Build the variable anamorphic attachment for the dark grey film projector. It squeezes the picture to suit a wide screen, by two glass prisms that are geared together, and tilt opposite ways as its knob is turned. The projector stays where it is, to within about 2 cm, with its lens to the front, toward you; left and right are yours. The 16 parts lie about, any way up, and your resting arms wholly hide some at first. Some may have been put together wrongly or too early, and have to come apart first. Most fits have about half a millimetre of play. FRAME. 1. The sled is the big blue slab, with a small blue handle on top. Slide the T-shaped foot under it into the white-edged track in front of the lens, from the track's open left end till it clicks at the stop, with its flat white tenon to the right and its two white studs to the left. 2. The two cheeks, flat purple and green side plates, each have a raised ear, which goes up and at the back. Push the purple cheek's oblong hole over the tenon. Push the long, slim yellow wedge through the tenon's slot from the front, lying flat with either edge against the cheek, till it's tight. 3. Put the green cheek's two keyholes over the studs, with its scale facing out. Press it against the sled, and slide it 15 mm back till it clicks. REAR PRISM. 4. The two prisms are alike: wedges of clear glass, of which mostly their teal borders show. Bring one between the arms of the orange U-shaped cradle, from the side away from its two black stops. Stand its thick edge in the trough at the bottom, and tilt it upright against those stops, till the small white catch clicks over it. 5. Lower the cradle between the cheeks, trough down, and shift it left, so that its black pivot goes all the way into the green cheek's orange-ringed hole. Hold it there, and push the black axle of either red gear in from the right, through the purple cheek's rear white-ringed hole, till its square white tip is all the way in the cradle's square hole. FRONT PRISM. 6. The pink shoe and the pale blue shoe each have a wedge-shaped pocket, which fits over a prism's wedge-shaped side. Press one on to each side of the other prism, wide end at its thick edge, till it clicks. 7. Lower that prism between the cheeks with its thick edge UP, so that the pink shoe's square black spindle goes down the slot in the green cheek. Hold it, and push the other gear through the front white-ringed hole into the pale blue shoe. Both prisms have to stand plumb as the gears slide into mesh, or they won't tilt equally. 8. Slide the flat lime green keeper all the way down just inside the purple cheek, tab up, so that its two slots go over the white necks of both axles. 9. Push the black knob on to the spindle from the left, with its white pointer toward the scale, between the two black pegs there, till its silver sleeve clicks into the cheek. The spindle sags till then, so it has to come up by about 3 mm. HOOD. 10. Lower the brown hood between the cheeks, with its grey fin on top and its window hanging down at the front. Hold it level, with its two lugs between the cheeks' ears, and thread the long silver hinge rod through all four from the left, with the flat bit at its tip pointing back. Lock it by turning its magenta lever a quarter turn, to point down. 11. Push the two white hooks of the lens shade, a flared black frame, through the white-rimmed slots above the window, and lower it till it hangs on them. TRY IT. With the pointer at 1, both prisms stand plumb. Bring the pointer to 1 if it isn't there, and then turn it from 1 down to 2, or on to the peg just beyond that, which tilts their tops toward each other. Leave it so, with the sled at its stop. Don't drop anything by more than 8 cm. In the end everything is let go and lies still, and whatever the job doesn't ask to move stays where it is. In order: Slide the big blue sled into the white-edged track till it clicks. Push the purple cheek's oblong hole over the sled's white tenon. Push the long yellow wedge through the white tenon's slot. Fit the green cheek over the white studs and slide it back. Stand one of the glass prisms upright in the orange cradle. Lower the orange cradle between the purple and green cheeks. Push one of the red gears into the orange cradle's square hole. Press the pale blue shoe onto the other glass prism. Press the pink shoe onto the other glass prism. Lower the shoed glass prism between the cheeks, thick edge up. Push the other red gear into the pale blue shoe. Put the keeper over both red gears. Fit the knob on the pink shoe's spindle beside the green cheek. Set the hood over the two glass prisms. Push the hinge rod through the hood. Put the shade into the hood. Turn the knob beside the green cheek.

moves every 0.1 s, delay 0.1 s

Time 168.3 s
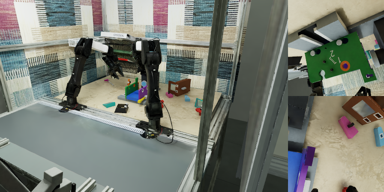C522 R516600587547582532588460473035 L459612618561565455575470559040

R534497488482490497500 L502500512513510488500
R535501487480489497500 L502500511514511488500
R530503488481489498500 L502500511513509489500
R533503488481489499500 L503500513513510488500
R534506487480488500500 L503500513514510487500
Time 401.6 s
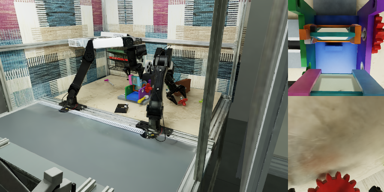C522 R567639570555580475578462550083 L488601581513597523587500451087

R492486501501500503500
R485475503502500506500
R488472499506500513500
R494472495510501518500
R498475490513500521500
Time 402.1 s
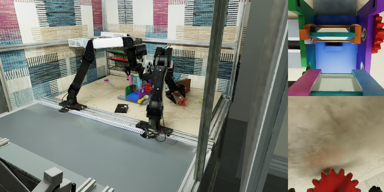C522 R565637570549584475581468550083 L488601581513597523587500451087

R501478488515498522500
R498484490516495522460
R495488497519492521460
R495489503522490519479
R496488506525489516500
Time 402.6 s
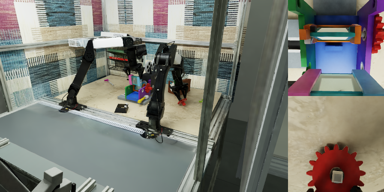C522 R567632563525596487588483545044 L488601581513597523587500451087

R497487509527488514500
R498486511528487511500
R499484513530486509500
R500482514531486506500
R499482515525488503500
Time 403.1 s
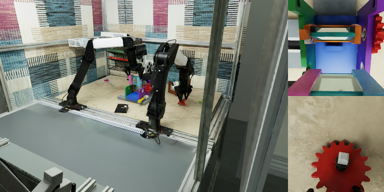C522 R568632560507599512587488548044 L488601581513597523587500451087

R498482517518491501500
R498484518513493499500
R497486514509495499500
R498486511508497499500
R498487509507497499500
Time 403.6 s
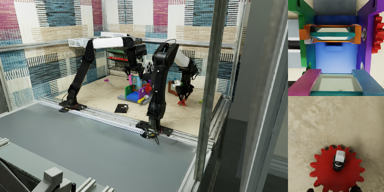C522 R568631561502597525584485552044 L488601581513597523587500451087

R499488508506498498500
R499491505504499498500
R499495503
hold
R499502499
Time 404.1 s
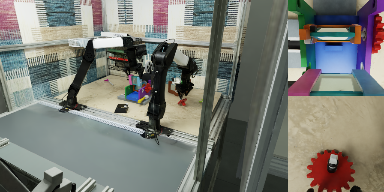C522 R568627563503595531583480552044 L488601581513597523587500451087

R500502499
R500502499
R500502499
R500502499
R500502499
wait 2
R501505501506502503540
R502509502513503506540
R502509503519504508529
R505503506523505507509
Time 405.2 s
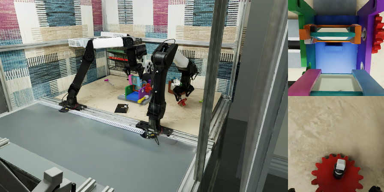C522 R566631562499594534584482551085 L488601581513597523587500451087

R506497512527504506505
R507494515529503505500
R507495514530503505500
R508494514530502504500
R507493514530501503500
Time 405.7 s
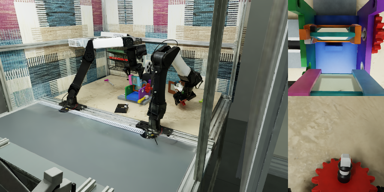C522 R566637561493582557590480540091 L488601581513597523587500451087

R508491514531500502500
R506493515530498502500
R504496514527497502500
R503497513521497501500
R503494513515498500500
